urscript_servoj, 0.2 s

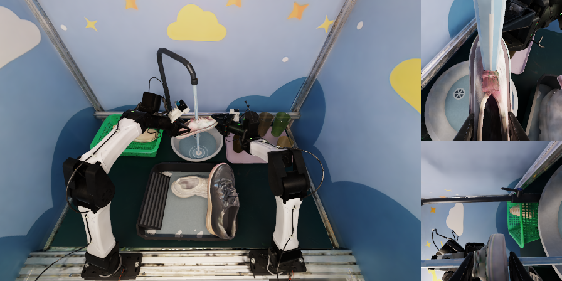R joints 11 122 82 37 -51 90, 533 -77 227, 49 87 -2, -3 0 -100, 38. L joints -17 118 112 -41 40 32, 476 49 238, 33 -76 -56, -92 -40 1, 35. Camera -59 -40 794, 63 -3 -77, -2 -100 2
servoj([0.1889, 2.1313, 1.4360, 0.6498, -0.8853, 1.5676]) # right
rq_move(154) # right
servoj([-0.2903, 2.0628, 1.9601, -0.7142, 0.6925, 0.5614]) # left
rq_move(161) # left

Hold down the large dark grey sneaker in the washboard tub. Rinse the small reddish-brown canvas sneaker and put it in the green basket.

servoj([0.1886, 2.1300, 1.4330, 0.6587, -0.8951, 1.5651]) # right
rq_move(177) # right
servoj([-0.2903, 2.0666, 1.9698, -0.7409, 0.6901, 0.5650]) # left
rq_move(255) # left
